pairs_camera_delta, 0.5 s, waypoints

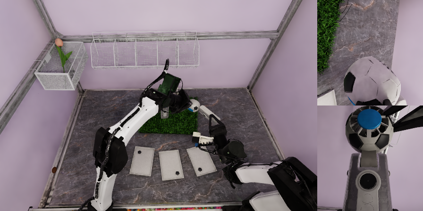R 244 63 816, -19 -85 50, -25 -45 -86, 46. L 141 -6 839, 69 13 72, 64 -58 -51, 18. Camera 878, -1 -64 -77

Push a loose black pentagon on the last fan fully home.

R: position x=-1 y=+0 z=-1 rotation rx=+0.7 ry=-0.6 rz=-0.6 grip=-45 | L: position x=-3 y=+1 z=-1 rotation rx=-0.4 ry=-0.4 rz=+0.6 grip=-6
